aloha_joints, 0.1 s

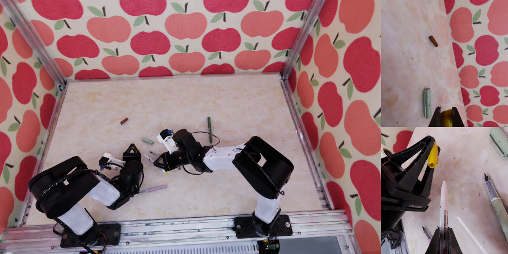R joints 47 103 47 17 -29 33, 240 72 68, 10 83 -55, 52 -52 -68, 9. L joints -47 97 13 61 -52 -94, 306 173 77, 97 11 -23, 25 -21 94, 13. Camera -137 -44 913, 53 -2 -84, -5 -100 -1
[-0.817, 1.685, 0.233, 1.071, -0.903, -1.639, 0.14, 0.815, 1.796, 0.823, 0.292, -0.509, 0.573, 0.10]

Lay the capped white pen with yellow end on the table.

[-0.823, 1.692, 0.232, 1.077, -0.906, -1.640, 0.00, 0.817, 1.785, 0.829, 0.308, -0.510, 0.576, 0.00]
